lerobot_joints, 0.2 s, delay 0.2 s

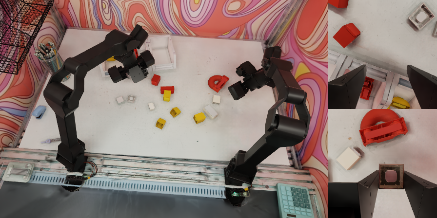R joints -13 98 71 -48 -16 -47, 364 -338 85, 32 22 -92, 60 -80 1, 27. L joints -27 111 95 -61 -5 121, 382 127 106, 24 -2 -97, -52 84 -15, 54. Camera -159 -29 811, 47 2 -88, 8 -100 2
{"right_j1.pos": -12.8, "right_j2.pos": 97.6, "right_j3.pos": 70.8, "right_j4.pos": -47.6, "right_j5.pos": -16.4, "right_j6.pos": -47.5, "right_grip.pos": 31, "left_j1.pos": -27.2, "left_j2.pos": 111.4, "left_j3.pos": 95.1, "left_j4.pos": -60.9, "left_j5.pos": -5.1, "left_j6.pos": 120.6, "left_grip.pos": 63}

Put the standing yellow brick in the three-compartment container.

{"right_j1.pos": 2.3, "right_j2.pos": 110.3, "right_j3.pos": 90.1, "right_j4.pos": -46.3, "right_j5.pos": -10.9, "right_j6.pos": -26.3, "right_grip.pos": 0, "left_j1.pos": -30.3, "left_j2.pos": 91.1, "left_j3.pos": 69.2, "left_j4.pos": -56.8, "left_j5.pos": -0.6, "left_j6.pos": 100.7, "left_grip.pos": 65}
